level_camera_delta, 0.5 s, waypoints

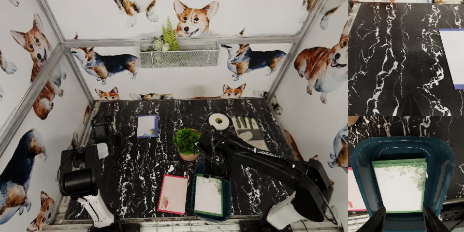R 166 774 308, 1 100 -1, 98 -1 -18, 54. L -315 833 562, -2 67 75, 100 -1 3, 0. Camera 894, 0 77 64, 100 1 0

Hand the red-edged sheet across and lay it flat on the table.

R470499470500439501499 L500499501500500500500
